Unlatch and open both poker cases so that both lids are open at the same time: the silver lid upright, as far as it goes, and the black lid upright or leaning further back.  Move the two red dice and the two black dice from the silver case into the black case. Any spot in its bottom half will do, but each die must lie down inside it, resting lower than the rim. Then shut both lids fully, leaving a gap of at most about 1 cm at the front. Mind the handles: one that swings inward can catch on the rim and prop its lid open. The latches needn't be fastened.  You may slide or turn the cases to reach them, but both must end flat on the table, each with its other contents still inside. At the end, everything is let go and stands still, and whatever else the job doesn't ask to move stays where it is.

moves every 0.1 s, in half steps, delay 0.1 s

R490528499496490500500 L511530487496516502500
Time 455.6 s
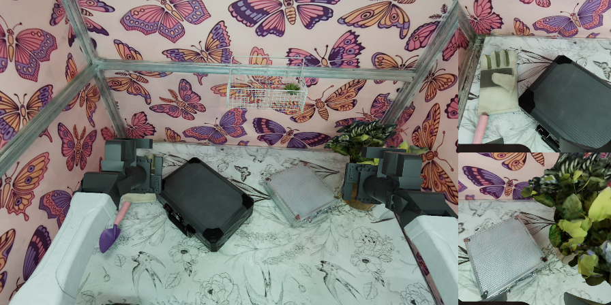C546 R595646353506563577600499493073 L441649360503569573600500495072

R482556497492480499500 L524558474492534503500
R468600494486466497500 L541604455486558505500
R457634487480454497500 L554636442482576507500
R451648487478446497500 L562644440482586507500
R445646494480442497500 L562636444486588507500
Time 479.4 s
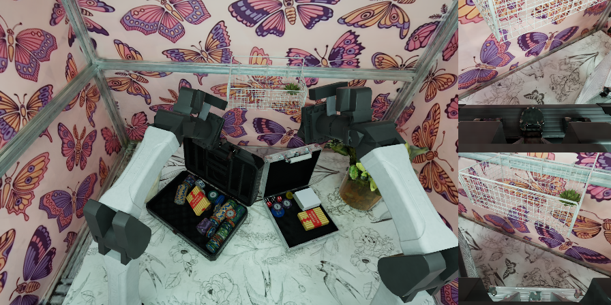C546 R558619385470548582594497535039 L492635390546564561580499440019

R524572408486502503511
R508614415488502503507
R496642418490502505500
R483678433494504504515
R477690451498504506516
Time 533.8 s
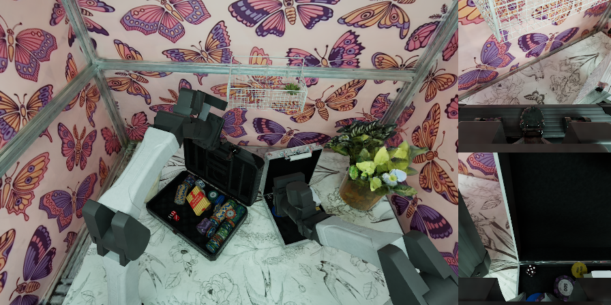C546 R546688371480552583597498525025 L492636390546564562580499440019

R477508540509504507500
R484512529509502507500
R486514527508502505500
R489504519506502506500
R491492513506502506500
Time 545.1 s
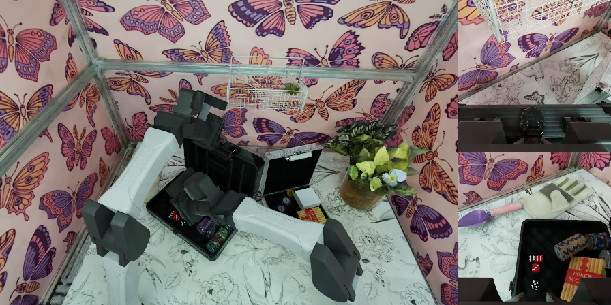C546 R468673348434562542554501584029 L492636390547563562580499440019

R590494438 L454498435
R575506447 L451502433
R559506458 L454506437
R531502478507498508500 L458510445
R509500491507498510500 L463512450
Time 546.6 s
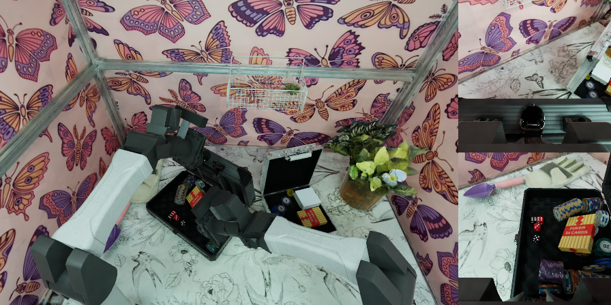C546 R485677336435564541554501584029 L479637373546564561580499441019

hold
R502506498
R502506500
R502506500
R502506500
R502506498
R502506498
R502506498
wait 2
R527496484506500494511 L500498500500500500518
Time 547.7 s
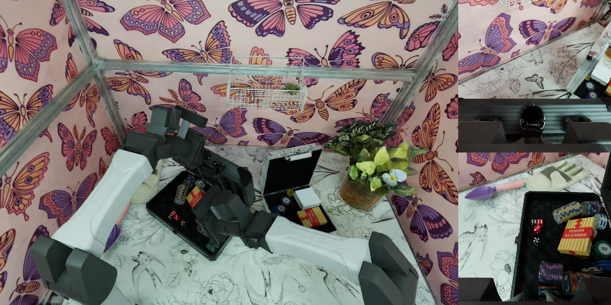C546 R485677336434563541554501584029 L480636374546564562580499440019

R554488468513500487512 L500496500500500500518
R591472450527498478507 L500492500500500500518
R610450438536496473500 L506488498
R627440453544496469500 L512482495
R643444474548498463500 L512476495
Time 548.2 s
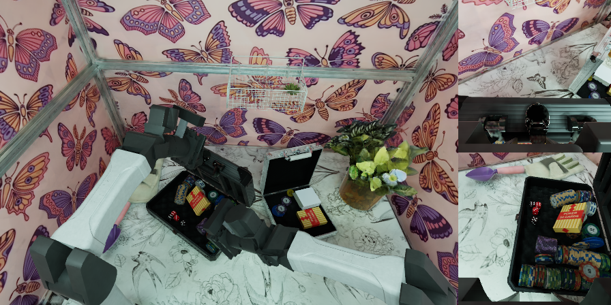C546 R499674327440565547551486585041 L478636374545564562581499442036

R649454516547500457500 L505464486
R655464546547500453500 L496458476
R653466570545500453500 L490466471495498484500
R654466578543498453500 L488476467492496466500
R644462579541494453500 L485484455486492443500
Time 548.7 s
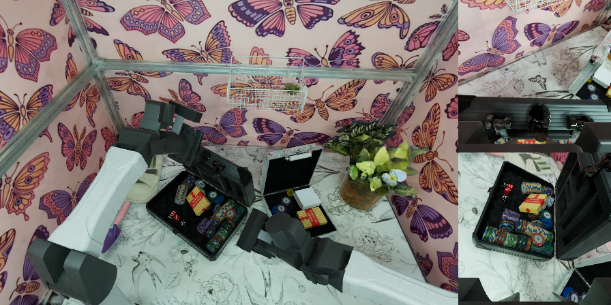C546 R527664331452559565544452576041 L476633374546563563582497443036

R635458575541492453500 L487484451485490423500
R627458574539488455500 L499476454488490409500
R623456572539484455500 L510466463491490402500
R610450581541482457500 L525464480495492400500
R596444586543480459500 L532464494495492398500
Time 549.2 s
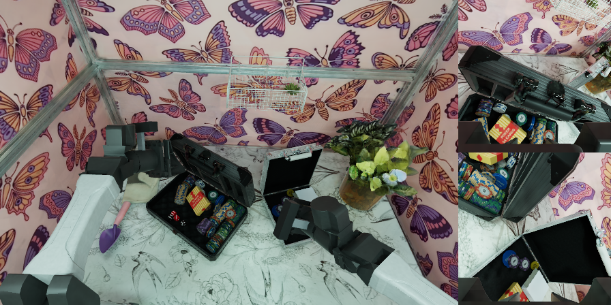C546 R558657346469553579529426561041 L465639366559549565580453463036

R560446588542480463500 L539468511497492398500
R532448588540480467500 L538470522497492400500
R502456592534480472500 L536466528501490400500
R490460595532484474500 L530460532503488402500
R487452597533488478500 L524462532502486404500
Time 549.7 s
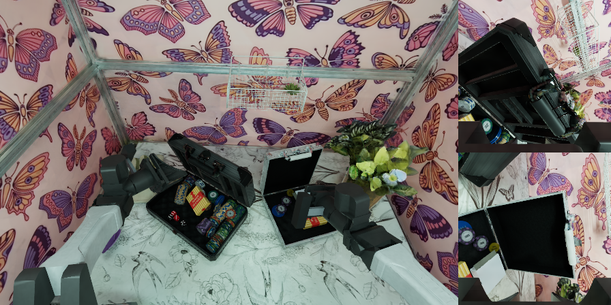C546 R570652362474543586507412546041 L468648368568519571544412482036

R485434601537492479500 L520462531502486406500
R486424595537494483500 L516454527504486418500
R490426585535496486500 L515448519509488429500
R496440558528498492500 L513438509515494453500
R500454536520498497500 L510438503516496471500
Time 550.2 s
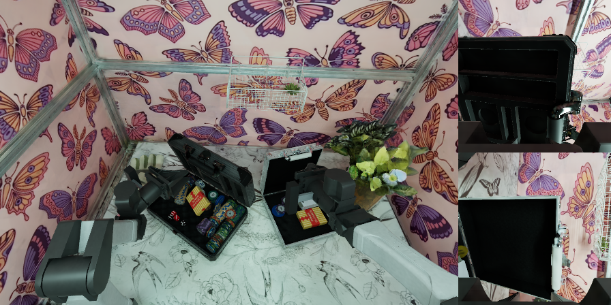C546 R568649377473535590493406534041 L469653374561494579499400494036

R501464522514500499500 L510448499515500483500
R501470518510500499500 L512464497509502491500
R501476516508500501500 L514478497506504494500
R501478514506500502500 L516486499502504496500
R501480512 L514488499
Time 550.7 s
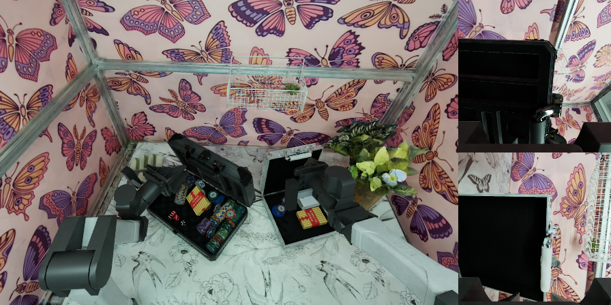C546 R568646380474531591492405529041 L469648374558484580490401488036

R499488508 L508492501
R498496504 L502492502
R498504502 L500494502
R500506500 L500494502
L500494502
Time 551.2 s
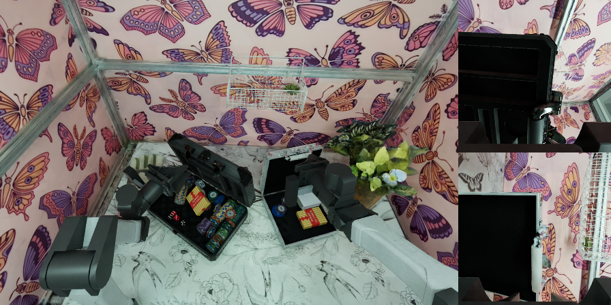C546 R568644381473528592493404527041 L470647374558484579489401488036

L500496502
hold
hold
hold
R499504516 L511496511500500500492
R500506532 L522492523500502500492
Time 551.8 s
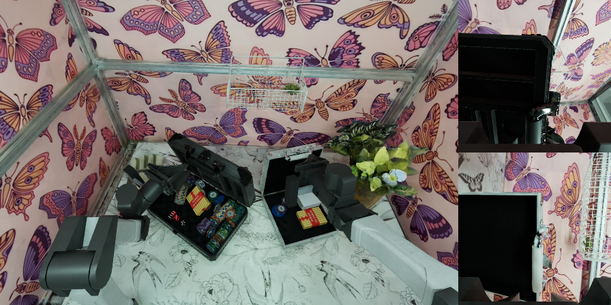C546 R568644381473528592493404527041 L470646374558483579489401487034

R499508538 L524494526
R496506534 L518506527496500500505
R494500526 L510520525492498501500
R492494525 L510520525490498503500
R494492524 L512518525492498503500
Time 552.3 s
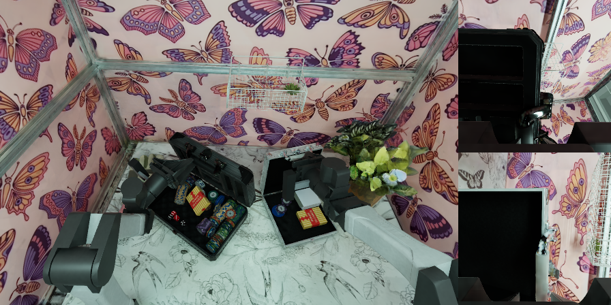C546 R567647388474531591492405530041 L474642377560480578488402484028

R493494522 L512518525492498503500
R495496516 L507520520494498502500
R497496508 L503522514494498502500
R498494504 L501524510494498502500
R498492504 L501522508494498502500
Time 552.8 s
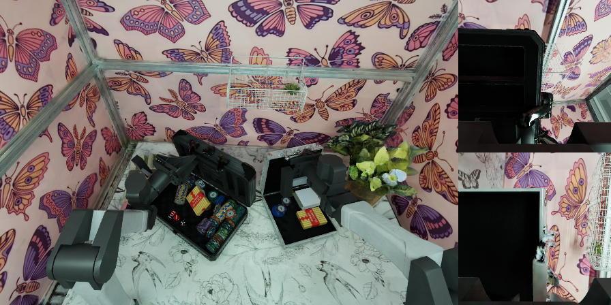C546 R567647391474530592492405529041 L476642380559480578488402485028

R498494504 L501522508494498502500
R498494502 L501522508494498502500
R498494502502500500460 L500520506494498502472
R498496502502500500460 L500514504496500502472
R498498500502500500474 L500506500498500502485
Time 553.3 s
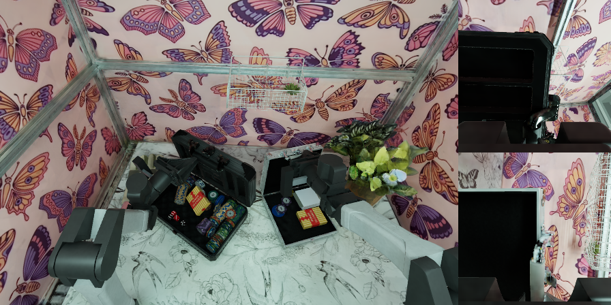C546 R566646391473529592493404528019 L476644381559483579489401487008

R500504500500500500488
R500502500500500500488
R500502500500500500488
hold
hold
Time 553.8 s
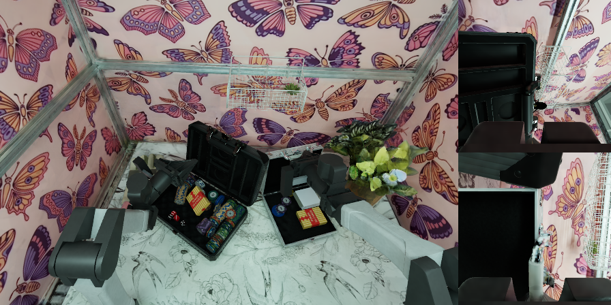C546 R568646391475528592493404527013 L476645381559484579489401488000

R492504497
R488502497
R488504497
R488502497
R488504497
R488502497
R490502497
R490504497
R490502497
R490502497
R490502497
R490502497
R490502497
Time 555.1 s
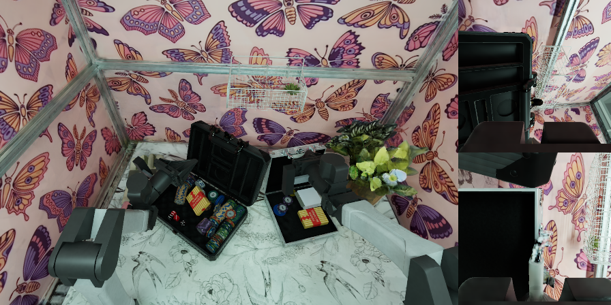C546 R569646392476528593493404527013 L476645381559484579489401487000

R490502497
R492502497
R490502497
R492502497 L513498519483500511536
R492502497 L527494538468500524536
R492502497 L544484561448500538529
R492502497 L553486575435500548508
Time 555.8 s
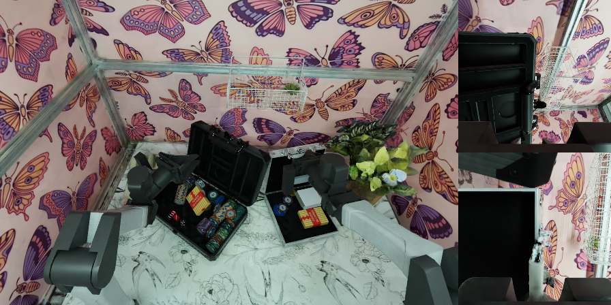C546 R569646392476528593493404527013 L478642384560493579495400494033

R492502497 L545520567429496547500
R492502497 L530564554423494545500
R490502497 L512604533432492535500
R492502497 L499624518443492524500
R490502497 L494614504457494517500
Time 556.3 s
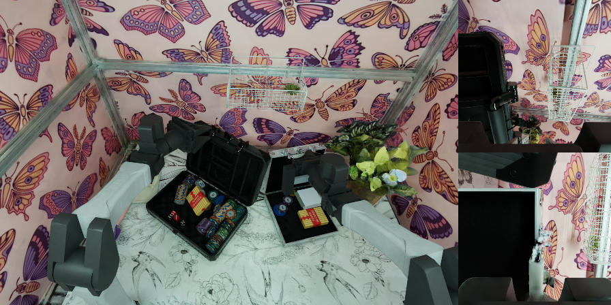C546 R569646392476528593493404527013 L487629395559522577516403516036

R492502497 L496578504473496510500
R492502497 L499550508484496507500
R492504497 L501536510490498505500
R492502497 L501528510494498502500
R492502497 L503516508
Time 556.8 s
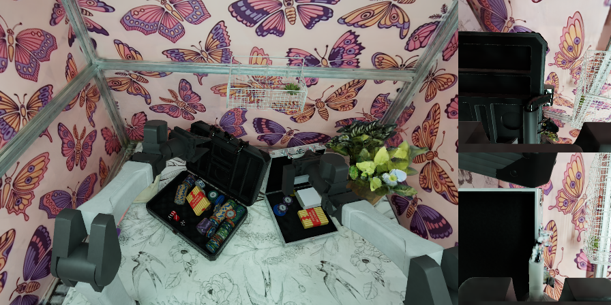C546 R569646392476528593493404527013 L486640395556537574521407530036

R490502497 L502500504
R490502497 L502492502
R492502497 L502492502
R492502497 L500492502
R492502497 L500492502
R492502497 L500492502
R492502497 L500492502
R490502497 L500492502
R492502497 L500492502
R492502497 L500492502
R490502497 L500494500
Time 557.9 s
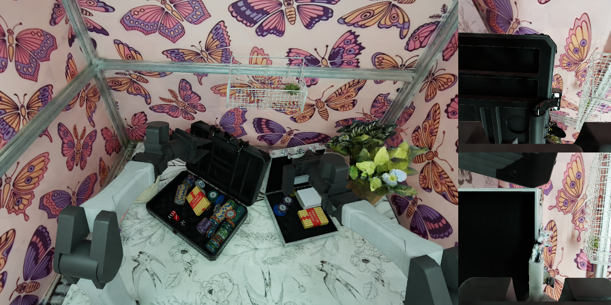C546 R569646392476528593493404527013 L486642395555538574522408531036

R492502497 L500496500
R490502497 L500496500
R492502497
R492502497
R490502497 L509500509
R492502497 L517502519
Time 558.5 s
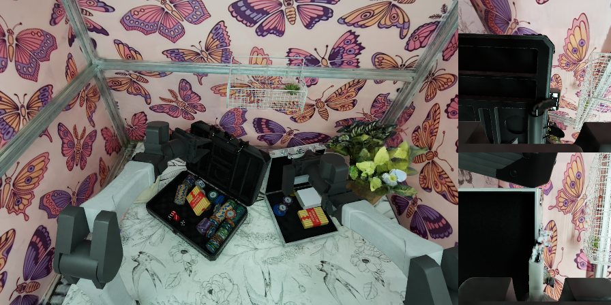C546 R569646392476528593493404527013 L486642396555537574521407531036

R492502497 L522508527
R492502497 L524518528
R492502497 L520524525
R492504497 L513522521
R492502497 L509516519
